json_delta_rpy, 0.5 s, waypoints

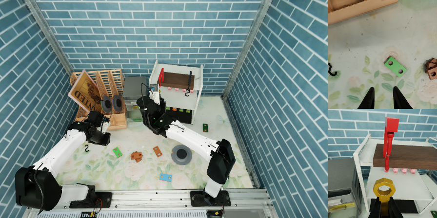R 404 -42 352, 97 -17 -18, -17 -98 7, 11. L 271 259 128, 26 -5 -97, -16 -99 1, 28. Camera -128 -60 894, 64 -1 -77, -1 -100 1

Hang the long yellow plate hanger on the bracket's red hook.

{"right": {"position": {"x": -3.0, "y": -4.4, "z": 16.6}, "rotation": {"roll": 2.9, "pitch": -2.8, "yaw": -1.7}, "grip": 0.05}, "left": {"position": {"x": -0.7, "y": 0.0, "z": -0.3}, "rotation": {"roll": 0.3, "pitch": 0.0, "yaw": -0.4}}}
